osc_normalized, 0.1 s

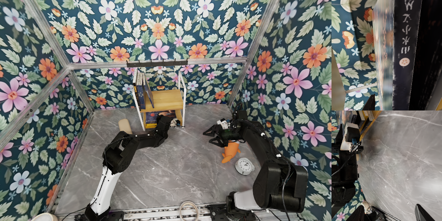R 309 -243 183, 34 67 -66, -31 -58 -75, 60. L 531 3 110, 96 1 -28, -28 0 -96, 30. Camera -99 0 821, 70 -3 -71, -6 -100 -2

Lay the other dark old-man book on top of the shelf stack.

[0.000, 0.000, 0.000, 0.000, 0.000, 0.000, -0.29, 0.003, -0.007, 0.037, -0.027, 0.036, 0.006, 0.23]
